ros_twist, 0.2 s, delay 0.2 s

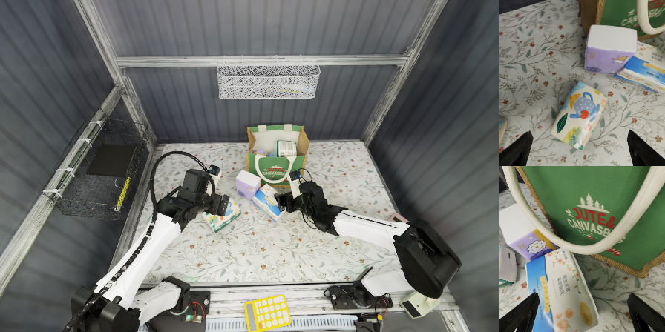R 349 -89 127, 76 37 -53, 38 -92 -9, 90. L 293 184 202, 61 -25 -76, -39 -92 -1, 90. Camera -124 68 881, 63 -1 -77, -3 -100 -1

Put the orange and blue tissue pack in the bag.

right_twist: {linear: {x: -0.018, y: -0.006, z: -0.091}, angular: {x: -0.13, y: 0.09, z: 0.11}}
right_gripper: {position: 0.090}
left_twist: {linear: {x: 0.000, y: 0.000, z: 0.000}, angular: {x: 0.00, y: 0.00, z: 0.00}}
left_gripper: {position: 0.090}
